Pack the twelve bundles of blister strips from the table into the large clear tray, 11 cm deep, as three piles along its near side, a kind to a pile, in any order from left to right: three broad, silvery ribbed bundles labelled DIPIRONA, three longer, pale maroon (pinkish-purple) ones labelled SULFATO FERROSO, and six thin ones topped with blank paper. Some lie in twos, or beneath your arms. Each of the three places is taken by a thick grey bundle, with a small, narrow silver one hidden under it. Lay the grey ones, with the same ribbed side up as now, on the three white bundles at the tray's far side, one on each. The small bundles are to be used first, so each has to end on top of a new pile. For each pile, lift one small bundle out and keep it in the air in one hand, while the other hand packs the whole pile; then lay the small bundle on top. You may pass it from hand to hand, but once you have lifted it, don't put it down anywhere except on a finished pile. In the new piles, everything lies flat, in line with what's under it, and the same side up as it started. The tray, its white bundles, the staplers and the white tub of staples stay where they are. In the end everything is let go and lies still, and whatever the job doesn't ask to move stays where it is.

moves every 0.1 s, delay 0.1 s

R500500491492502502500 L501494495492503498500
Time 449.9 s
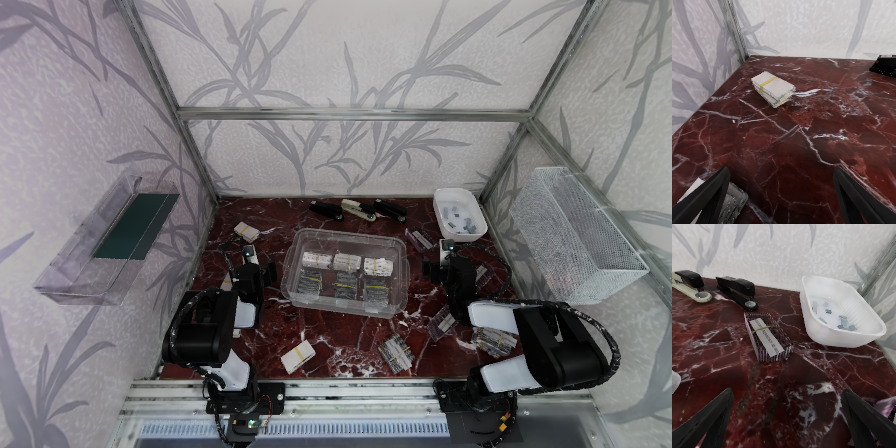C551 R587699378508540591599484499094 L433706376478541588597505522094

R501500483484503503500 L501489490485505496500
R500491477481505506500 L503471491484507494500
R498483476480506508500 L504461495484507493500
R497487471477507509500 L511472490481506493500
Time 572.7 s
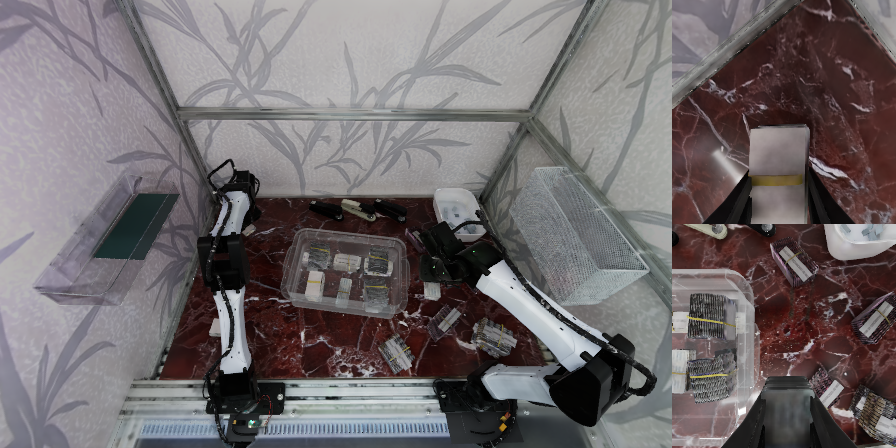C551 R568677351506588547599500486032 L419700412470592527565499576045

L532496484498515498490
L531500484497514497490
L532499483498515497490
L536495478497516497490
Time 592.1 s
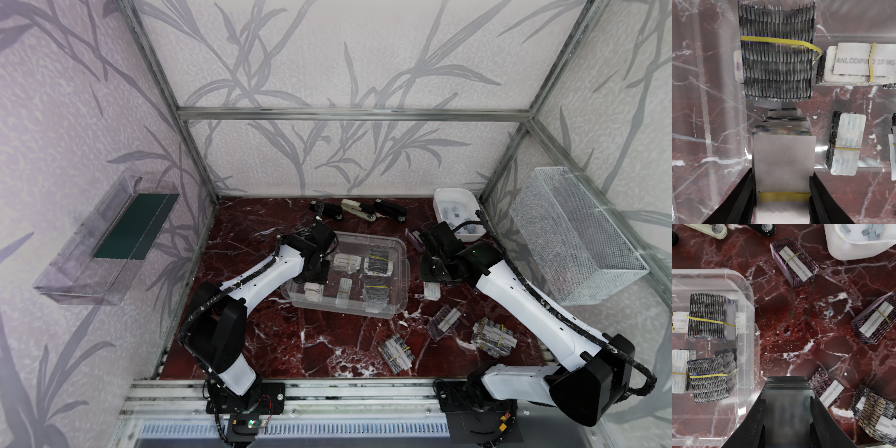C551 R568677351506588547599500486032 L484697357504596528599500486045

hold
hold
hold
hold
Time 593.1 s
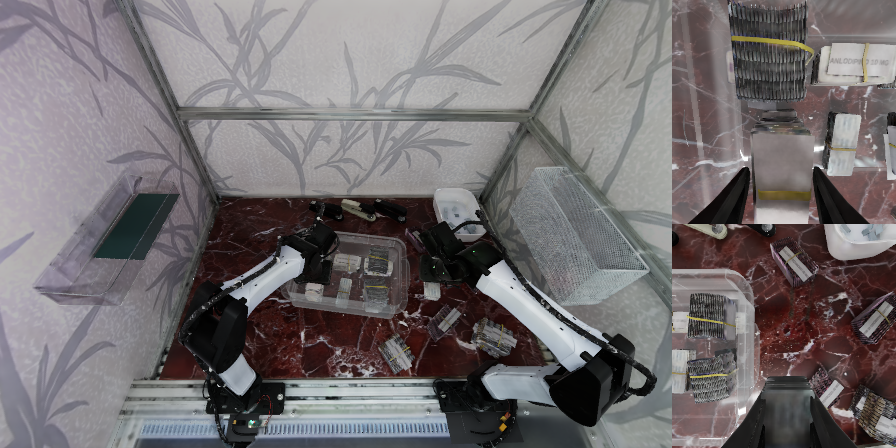C551 R568677351506588547599500486032 L486697357505596529599499486058

hold
hold
R486500503500502501490 L496486496498500502500
R472500506500503501490 L494473493496500503500
R460500509500503500490 L493462495498501502500
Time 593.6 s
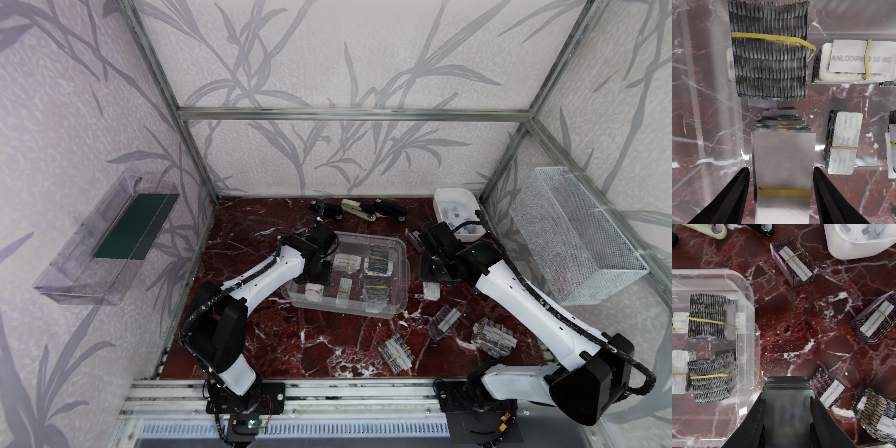C551 R566677351506588546599500486032 L485696357505596527599499485058

R456500510500503500490 L493457499
R461499510501504500490 L491460499500502500500
R463499509501505500490 L480467502
R463499508501504499490 L471473505501503499500
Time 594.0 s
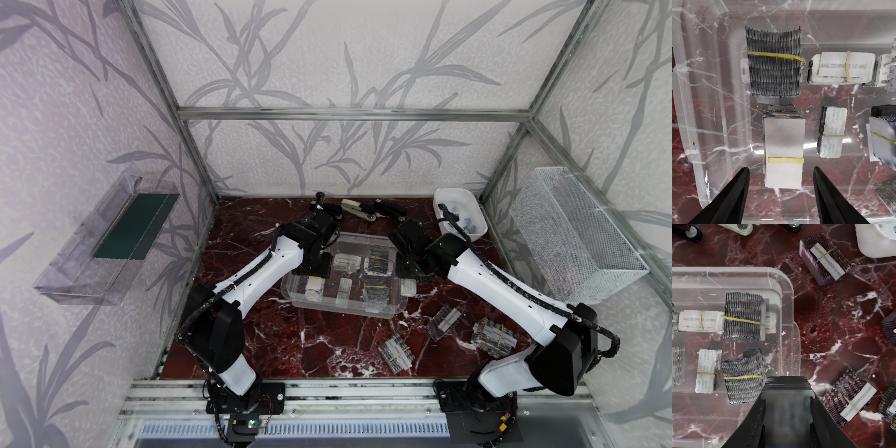C551 R551678354505589545599501487032 L485686357504596527599500485058

R463500508501503499490 L464478507502503499500
R462501508500503498490 L462479508503504498520
R463501507500503498490 L462480508503505498520
R463501507501503498490 L461482508502505498510
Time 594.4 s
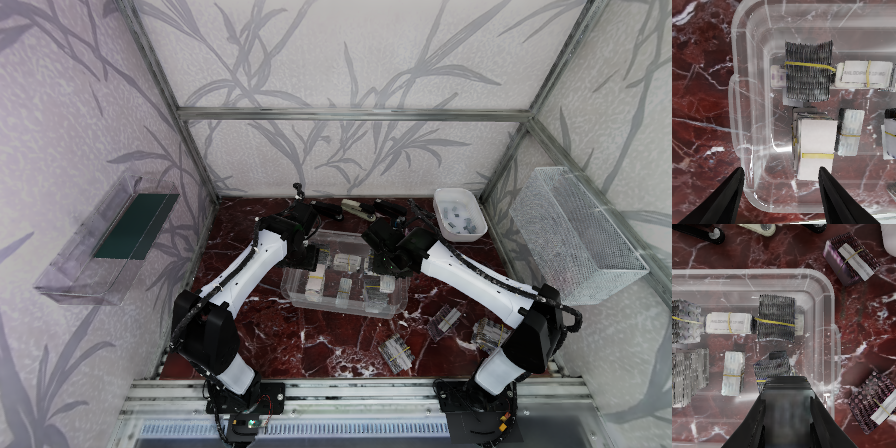C551 R536678357504589545599502487032 L473682361503596527599501486073

R464502505501503499490 L460484508502505498500
R464503505501503499490 L460485508503505498500
R464503506 L460483509504505498500
R463504506501502500490 L465482509505504498500
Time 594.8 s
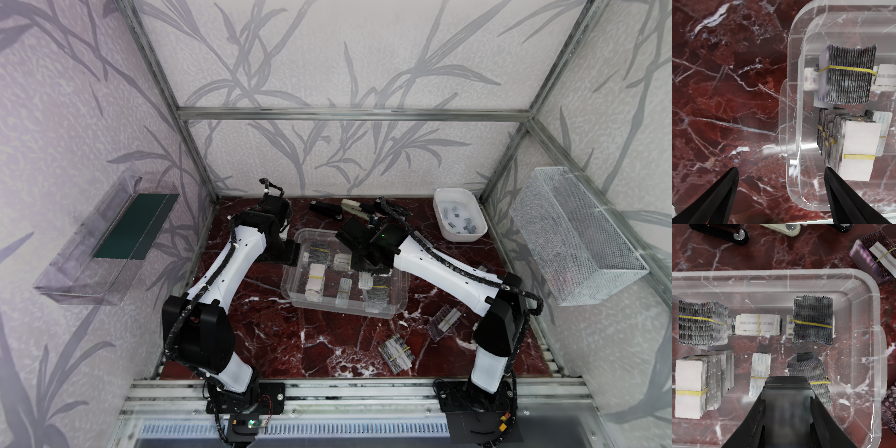C551 R522679360502589546599504486032 L458681364503597526599500487078

R463505506 L469482509505503498500
R463505505501502501490 L471482509505501498500
R462505506501502503490 L482484507504502498500
R463506505501502504490 L492487504504502498500
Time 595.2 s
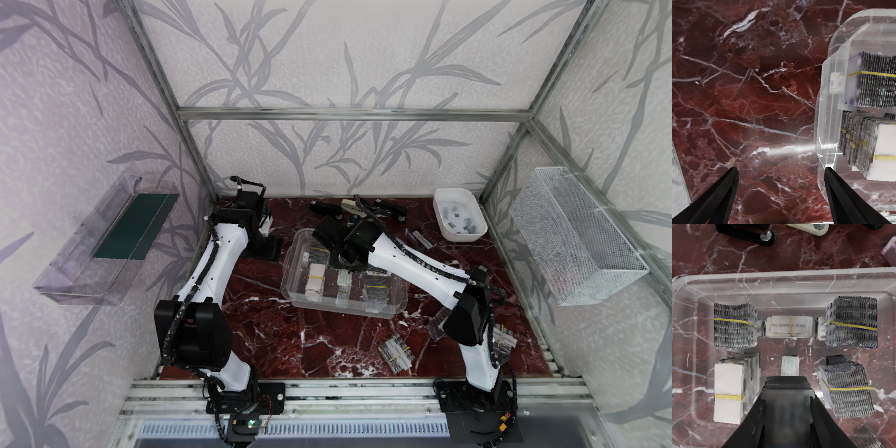C551 R507680363499588547599508487032 L447679366503596528599501488078

R461505505501502505490 L500489503503503498500
R473504503500502504490 L501490502503503498500
R473507502500501505490 L501490502503502498500
R475509501499501505490 L502490502503502499500
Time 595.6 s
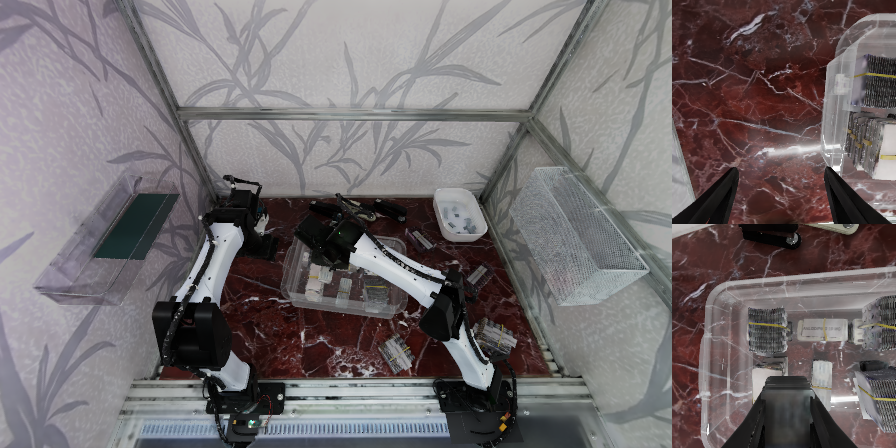C551 R495681366494587549598515486032 L445679366503596528599500487078

R470509503499501507490 L501491502503501499500
R476509500499500505490 L500492502
R486515497498500501490 L500495501
R493518496498500498490 L500496500
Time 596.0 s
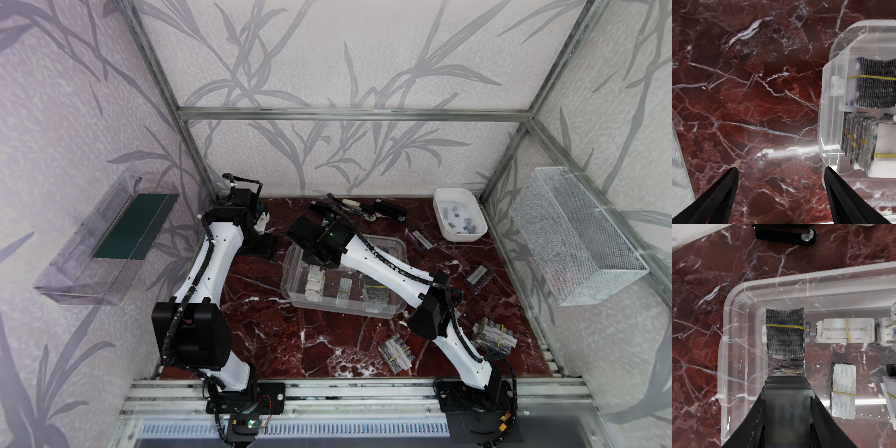C551 R488682367489586550597521485032 L446677367504596529599500486078

R494519498 L499497500
R495519498 L499498500
R495518498499500497490
R496517498499500496490
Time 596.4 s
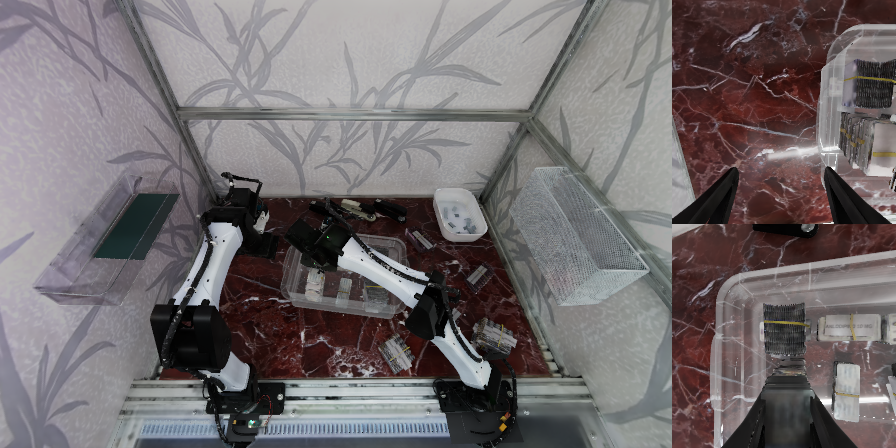C551 R488686367491587549597519485032 L446676367505595530599500486078

R495515498499500496490
R498514498499500495490
R500512498499500494490
R502509498500500495490
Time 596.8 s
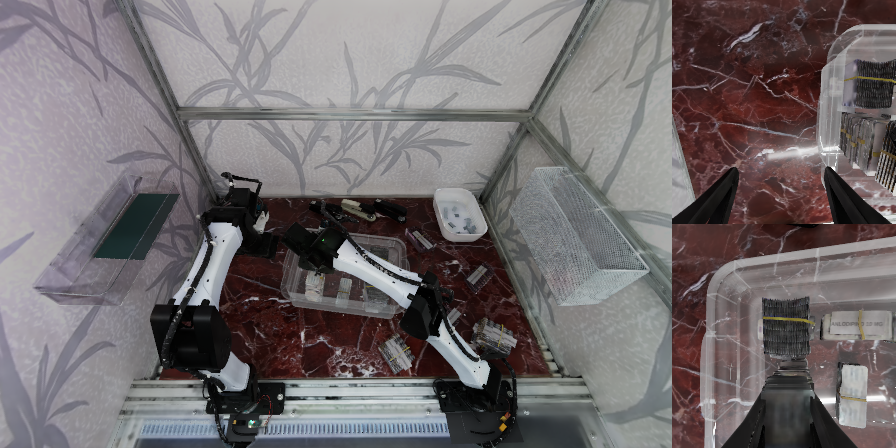C551 R486690367492587548597517485032 L446676367505595530599500486078

R503507498500500496490
R504505497500500496490
R504505498500500496490
R503504498501500497490
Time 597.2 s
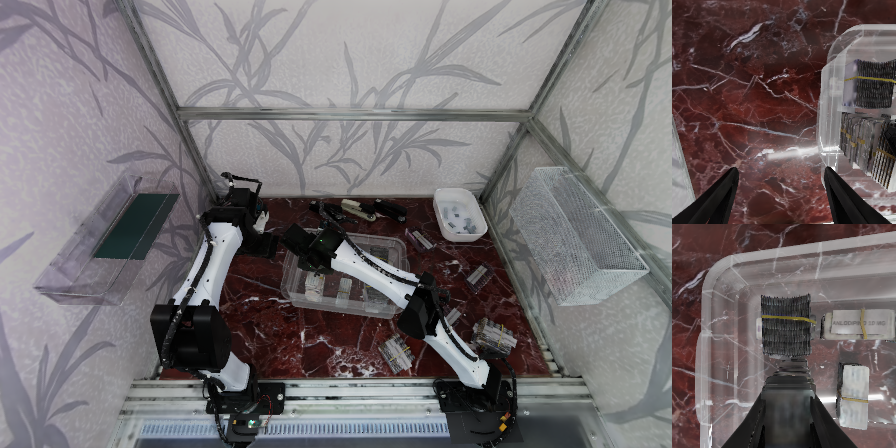C551 R486691367493588547598516485032 L446676367505595530599500486078

R503503498501500497490
R503503498501500497490
hold
hold
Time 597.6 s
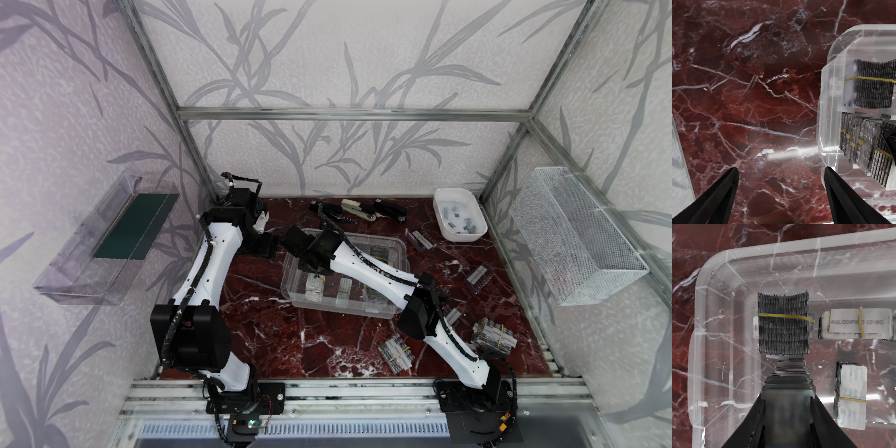C551 R486692367495588548598514485032 L446676367505595530599500486078

hold
hold
hold
hold
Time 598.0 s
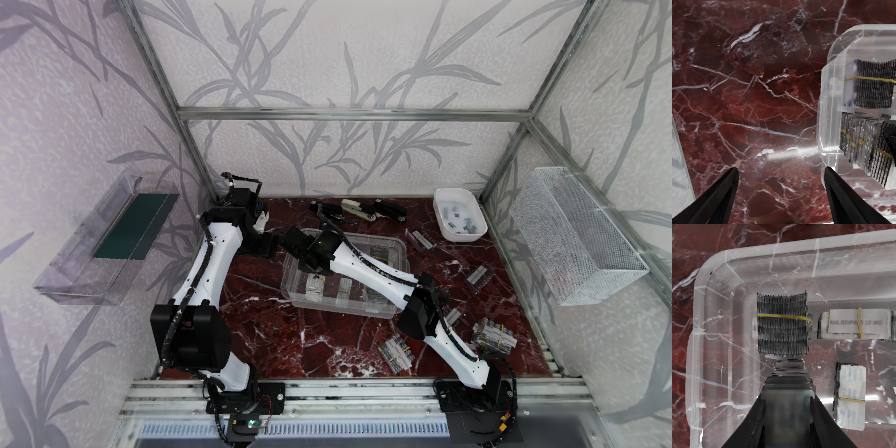C551 R486692366496588548598513485032 L446676367505595530599500486078

hold
hold
R500498500500500500532
R500498500500500500532
R500498500500500500521
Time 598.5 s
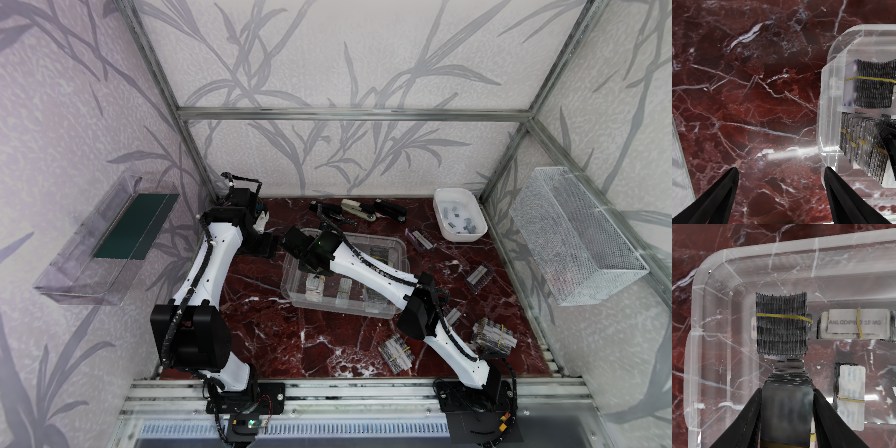C551 R487692366496588548598512485052 L446676367505595530599500486078

R499498501
R498498501
R498498501
R498485500500500505500
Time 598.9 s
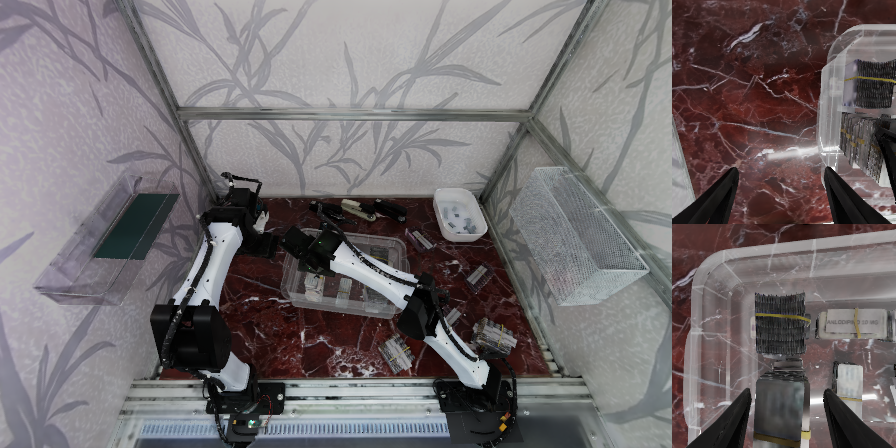C551 R487692366496588548598512485062 L446676367505595530599500486078

R499473499500500508500
R512466496500503506500
R524460491499505505500
R524463490499504504500
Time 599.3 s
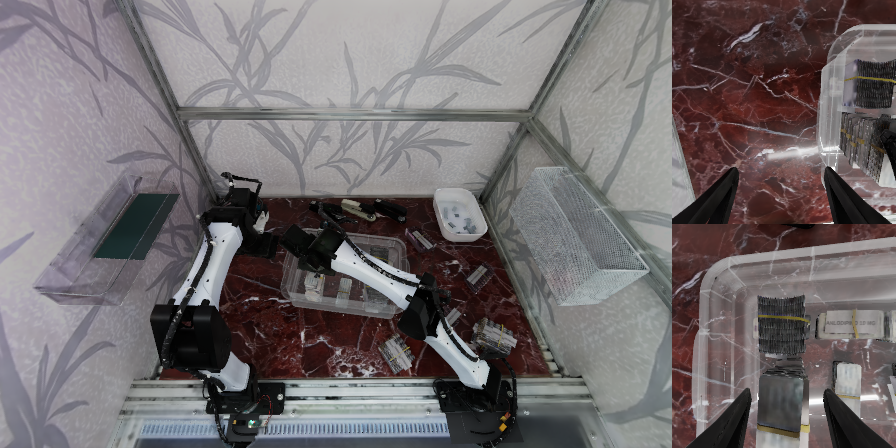C551 R487688366495587549598514485062 L446676367505595530599500486078

R533476488498506501500 L508497498499499500500
R539491488496508497500 L517493496
R546501486495510494500 L523490494498497500500
R535499492497509497500 L521494494498497500500
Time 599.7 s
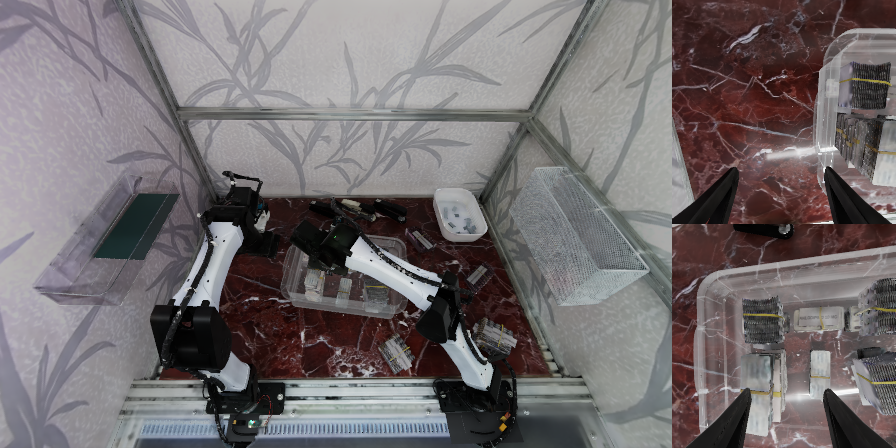C551 R497682361499588547597512480062 L448675367505595531599499486078

R537496491498510498500 L525500492497497500500
R540494489498511499500 L531505491497497501500
R547495487497512498500 L540507490498498501500
R538493491498510499500 L531506493498497501500
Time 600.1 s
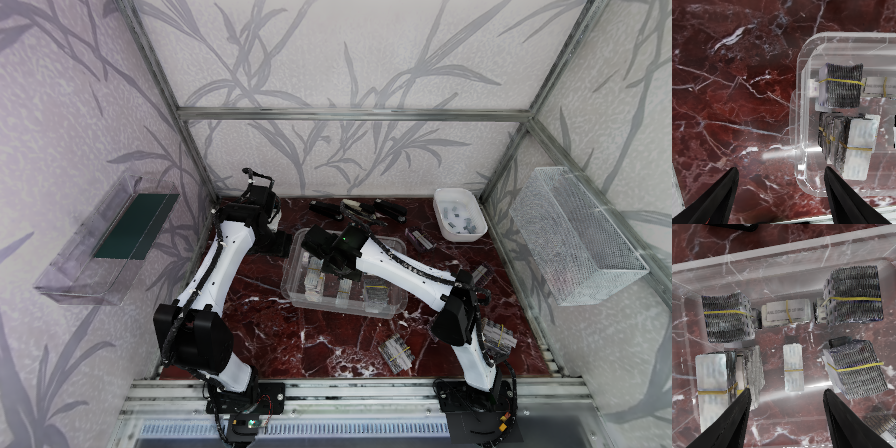C551 R508683357507590543596506472062 L458673365507595530599498486078

R538494491498510499507 L529508493498496502500
R540497488497511499507 L531509493498496502500
R548500484496512499500 L539510492497497502500
R539498488497510500500 L532511494497498502500
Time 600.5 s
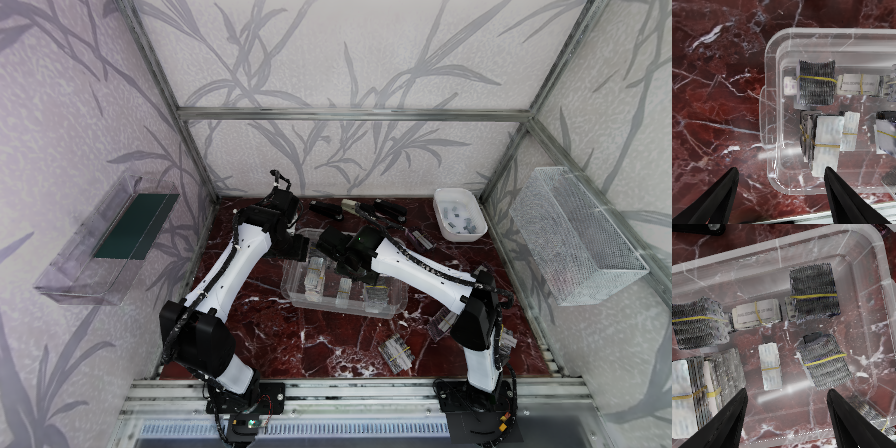C551 R519682353512591540593503464069 L470673362507595530599497485078

R538497488497510501507 L530510495498497502487
R538500486497510501507 L531510494498497503487
R545504482496511500500 L539510494499498503493
R535502485496510501500 L532510495498498502500
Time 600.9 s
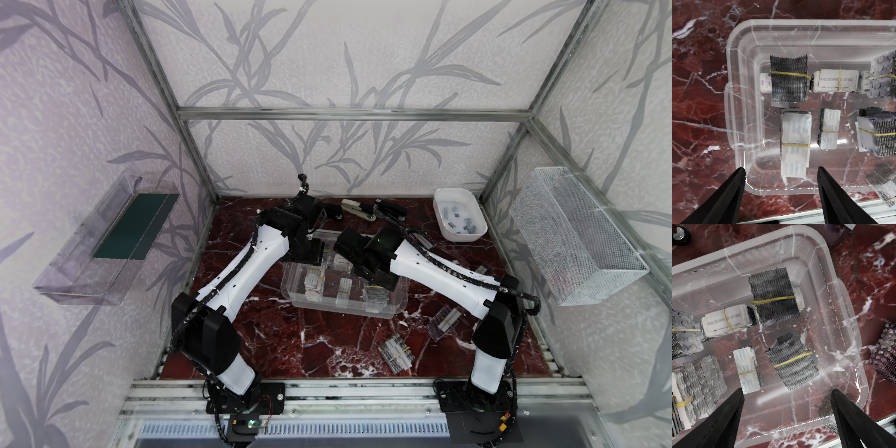C551 R531681350517591537590501456076 L482674360508595529599497484065

R534502486497510503500 L529513495498497502500
R536504484496510503500 L531515496499497502500
R543508480495511502500 L538517495
R533505484496509503500 L534516497500499502500
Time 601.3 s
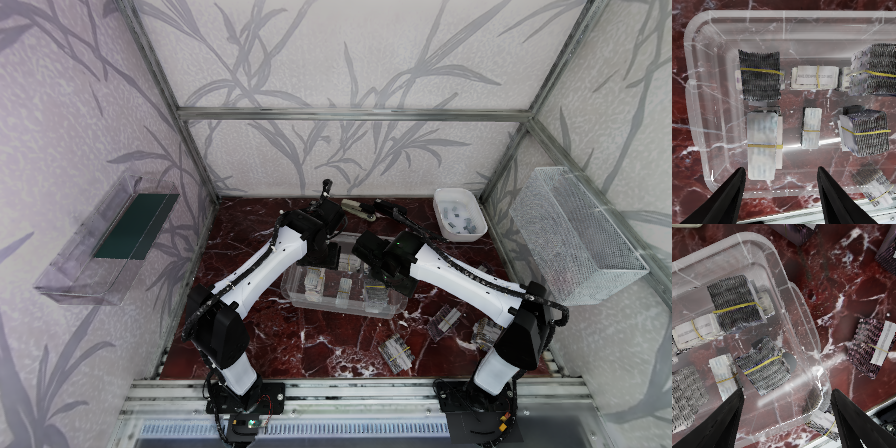C551 R543681346520592534585501448076 L492677357508596527598496483065

R532507484496509504500 L530520500
R534511483495510504500 L528524501501499501500
R540515480495511504500 L532529501
R529511484496509504500 L526526500
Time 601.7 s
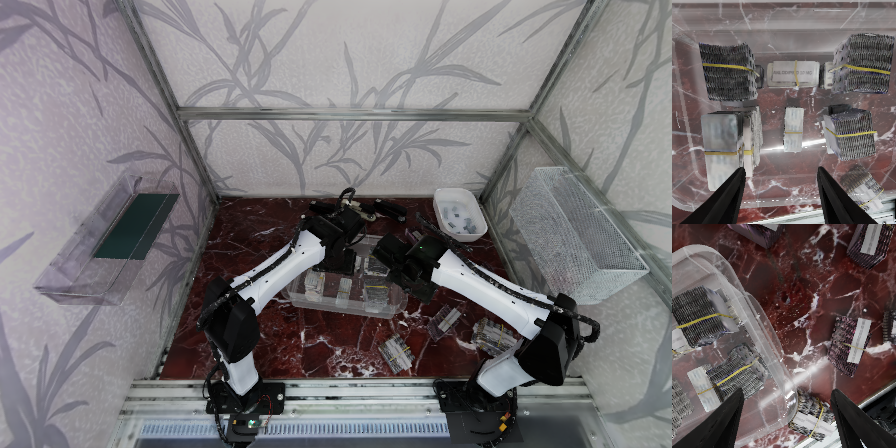C551 R555682342522593531580501440076 L503681355509596527598496482065

R526515484496508505500 L518536500500500502500
R527520485496509505500 L510543500
R534527482496511504500 L509553498499500503500
R524520486497508504500 L508543499
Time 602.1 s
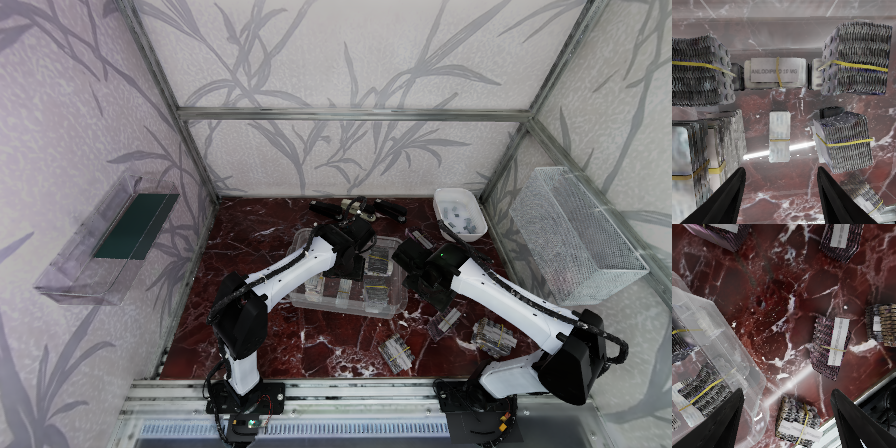C551 R566685337523594527574502433076 L508689355510596526598495481065

R519523488497507504500 L505540499499500503500
R518528489497507505500 L500538497499500503500
R522534486496507504500 L496541494498500505500
R518529488497506504500 L495539493497500505500
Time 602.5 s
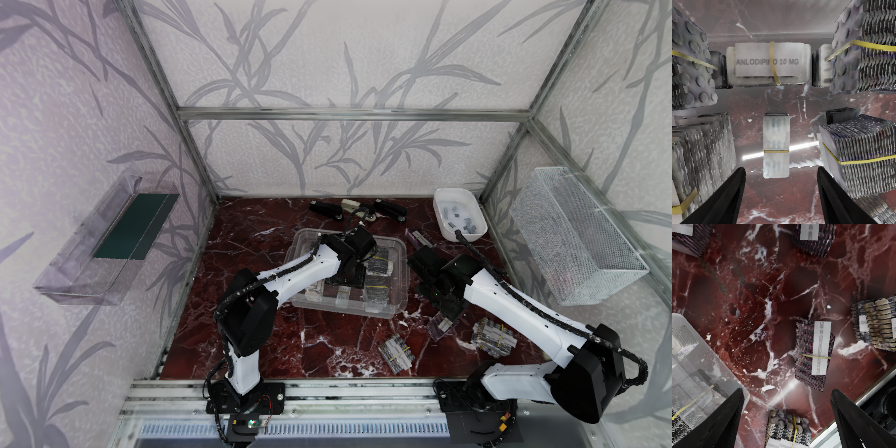C551 R575692334524594524568502426076 L509699354509596525598495481065

R511524491498504504500 L497529496498500504500
R506522493498503503500 L498519497499500503500
R505522492497502503500 L498514497499500503500
R504520492496501503500 L497514496499500504500
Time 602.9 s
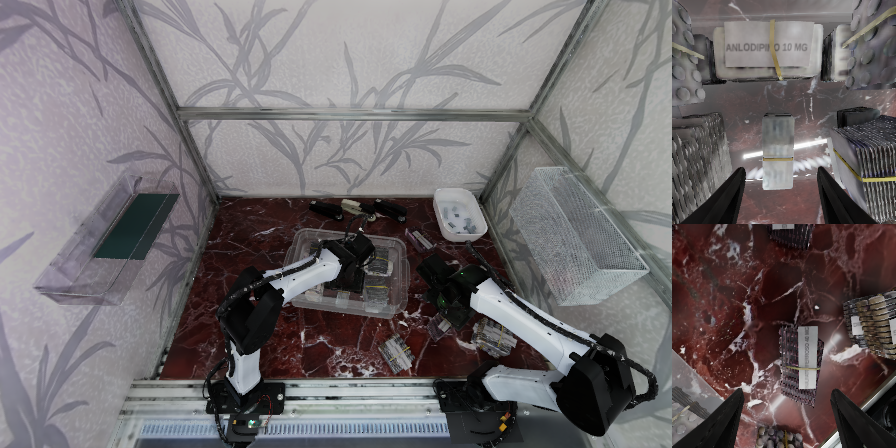C551 R579698331524594522564502423076 L509704354509597524598496481065

R504517492497501503500 L496515495498500504500
R503515493497501502500 L496514495498500504500
R502514492497501502500 L496513495498500504500
R503514492496501502500 L498509497499500503500
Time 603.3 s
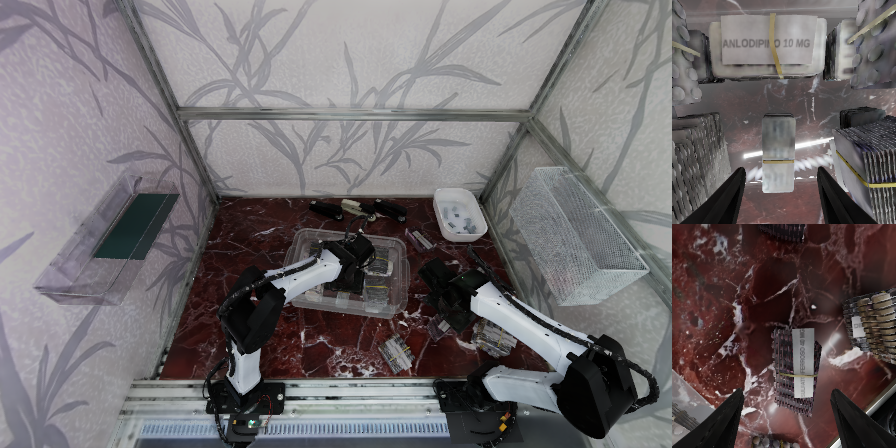C551 R581701330524595522563502422076 L508706353507597523598497481065

R504515491496502502500 L499504498
R503513492496501502500
R501510493496501502500
R500508494497500502500
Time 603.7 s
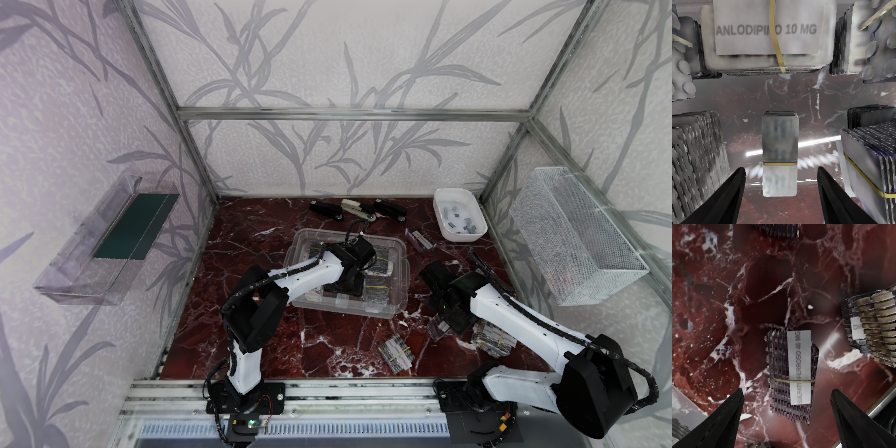C551 R582703330525595521562501422076 L508708353505597523598499481065

R500507493497500502500
R500508493497500502500
R500508493496501502500
R500506494497501502500
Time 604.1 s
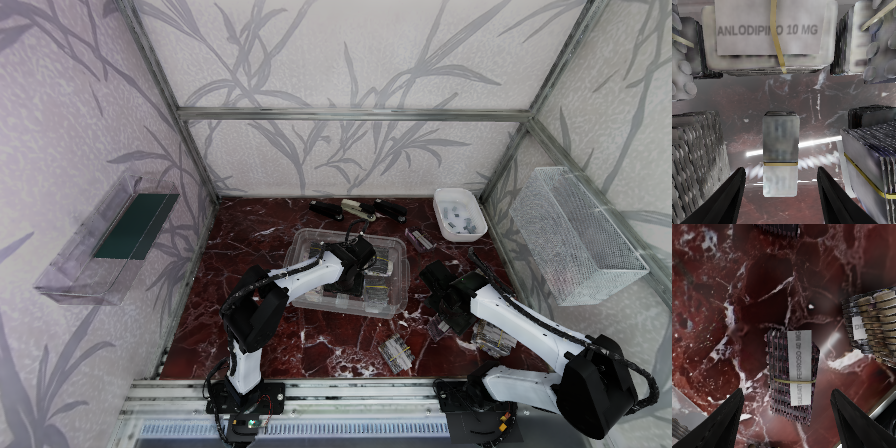C551 R582704329524595520562501422076 L508708353505597523598499481065

R499503496
R499503497
R500501499
hold
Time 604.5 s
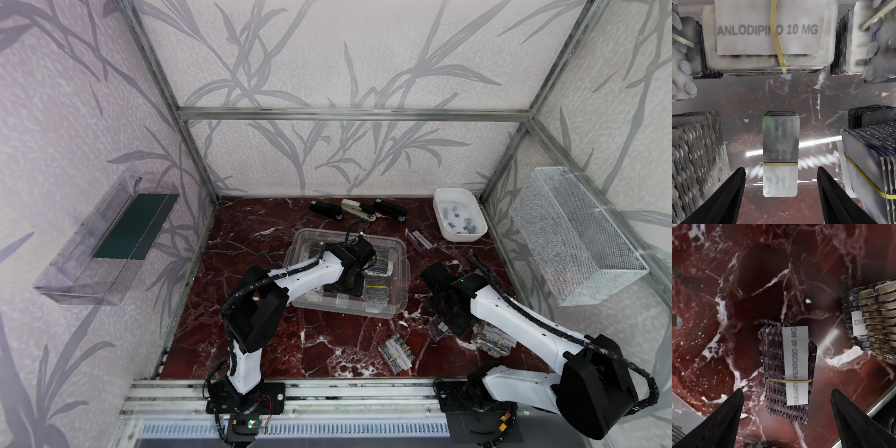C551 R582705328523596518562500421076 L508708353505597523598499481065

hold
hold
L501507502501501499500
L502514503502502499500
L503517504502503498500
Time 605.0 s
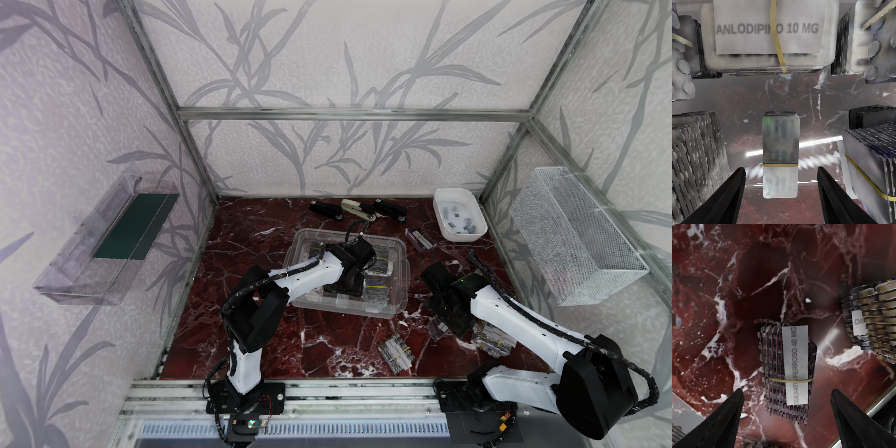C551 R582705328523596518561500421076 L508709353505597523598499481065

L503515504502503499500
L503513504
L502513503500502500500
L501512502
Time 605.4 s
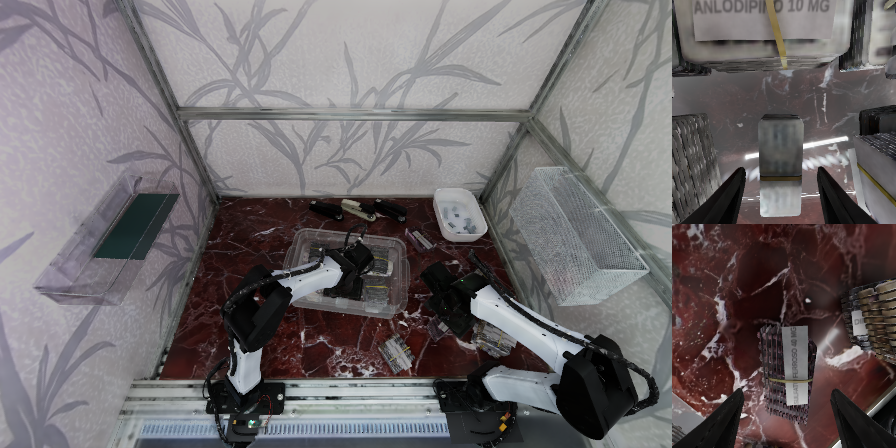C551 R582705328523596518561500421076 L508713352506597524598498480065

L501512502
L500512501
L499511501
L500508501
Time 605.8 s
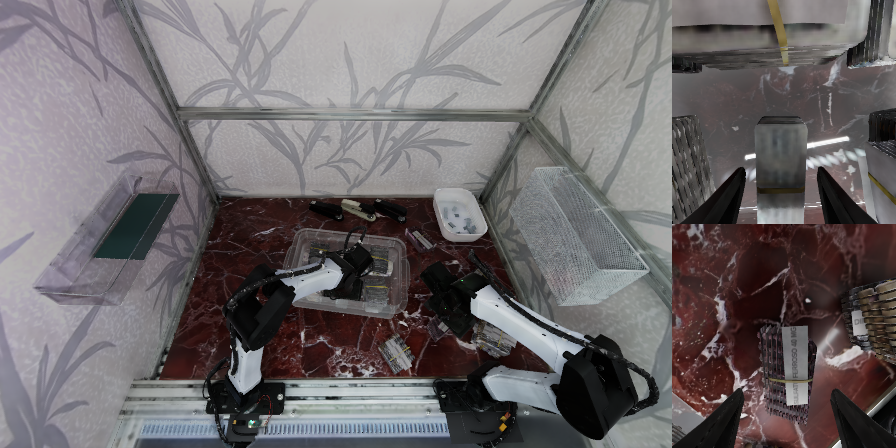C551 R582705328523596518561500421076 L508716352506597524598499480065

L500505502
L501504503
L500504502
L500504501
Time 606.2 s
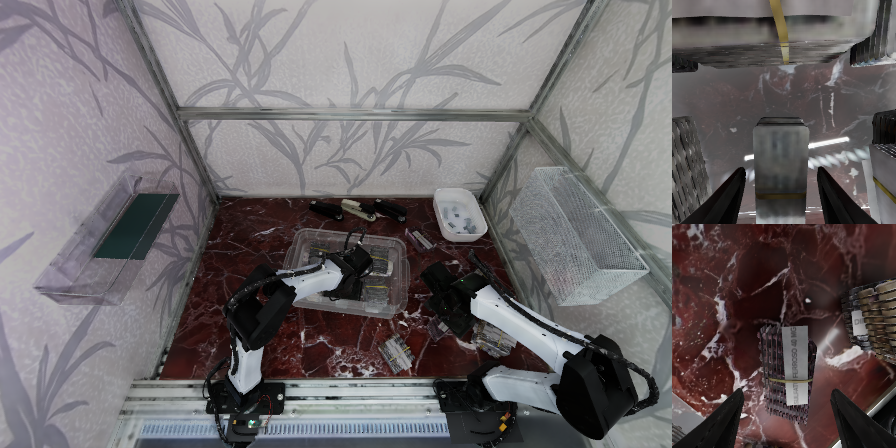C551 R582705328523596518561500421076 L508717352507597524598498480065

L500504501
L499503501
L499502501
hold
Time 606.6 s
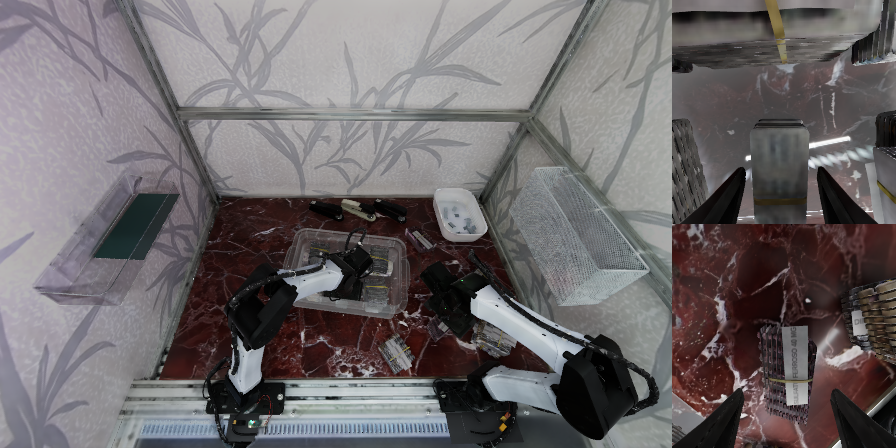C551 R582705328523596518561500421076 L508718352506597524598499479065

hold
hold
L500500500499500500460
L500500499499500500460
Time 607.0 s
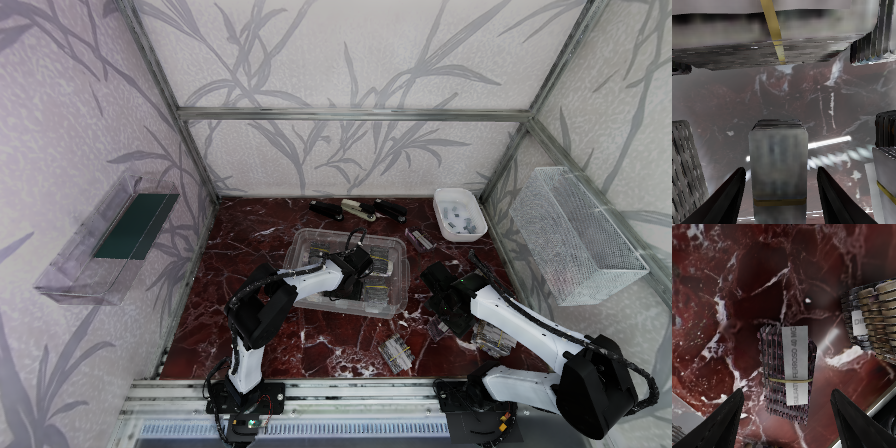C551 R582705328523596518561500421076 L508718352506597524598499478056

L501500499499500500476
L501499500499500500487
L501499500499500500487
L501499500499500500487
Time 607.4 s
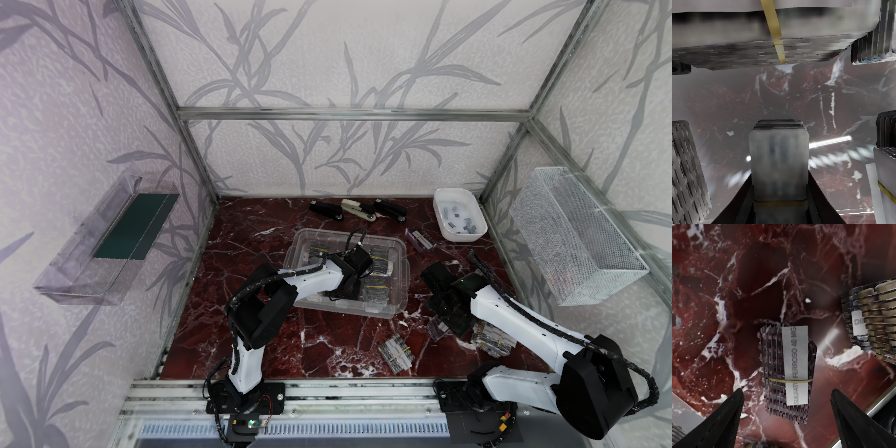C551 R582705328523596518561500421076 L508718352506597524598499478037

L497486497498499502490
L494473493497499503490
L498456496498498503490
L503443500499496502490
L500432505501496501490
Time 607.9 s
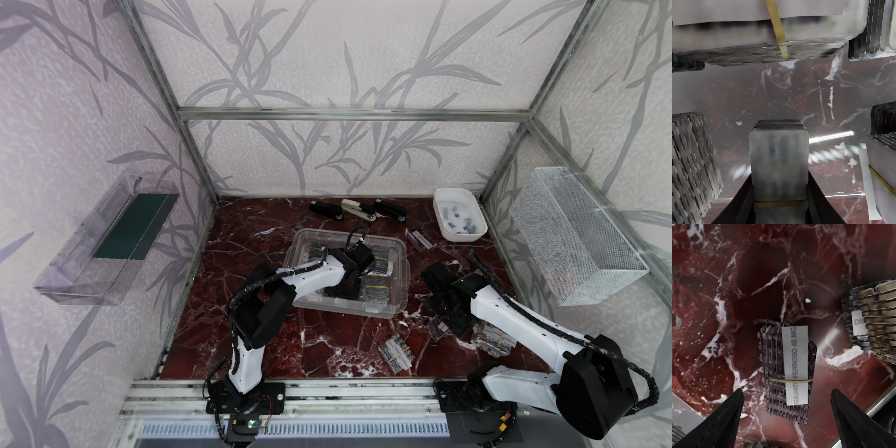C551 R582705328523596518561500421076 L508712352503598520598502478037

L493429505502496500490
L474435501501497501490
L460436500501498500490
L451444503
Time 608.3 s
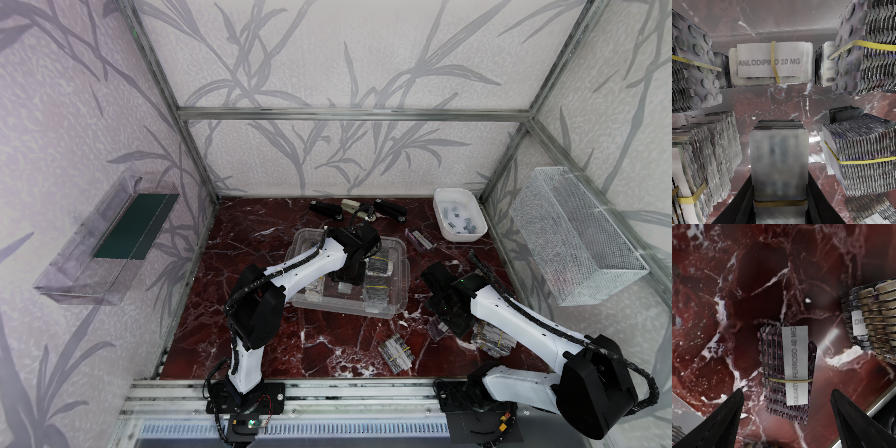C551 R582705328523596518561500421076 L508695355503598521598501480037

L451452505503500498490
L457462504504502498490
L458472504504503499490
L457479504504503499490
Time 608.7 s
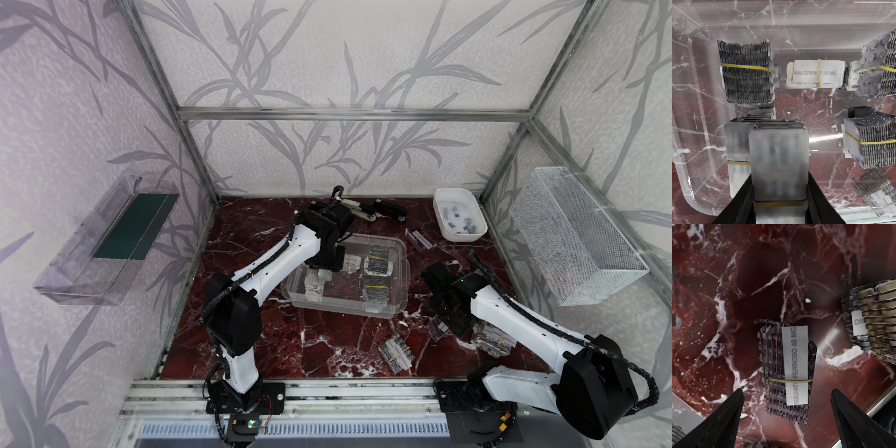C551 R582705328523596518561500421076 L493682359504597522599500484037

L455484504504503499490
L455487504504503499490
L456487505505504499490
L457487506506504499490
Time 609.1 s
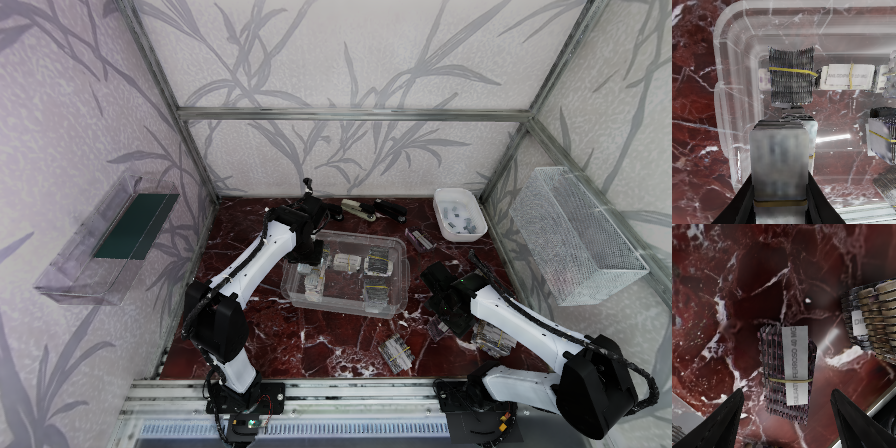C551 R582705328523596518561500421076 L478680362504597523599500484037

L473488505506504499490
L474488506506504499490
L472489507507503498490
L468489507507502498490
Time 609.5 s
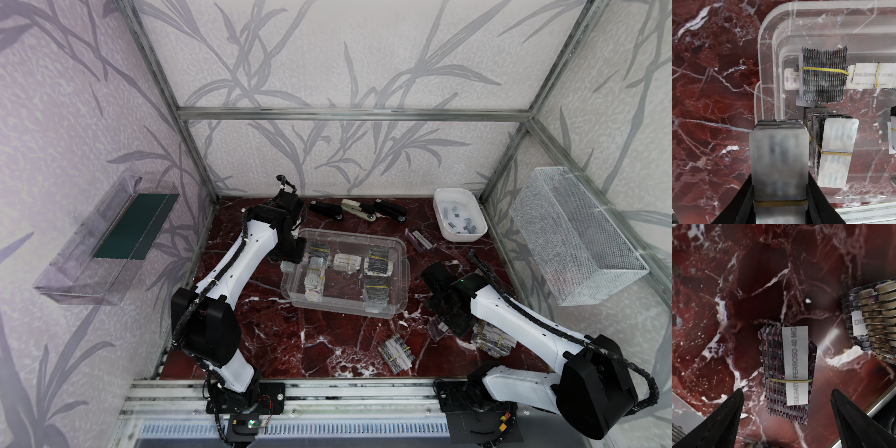C551 R582705328523596518561500421076 L467679363504597523599500483037

L469488506507501499490
L478487506507502499490
L483489505507502499490
L485489504507501499490
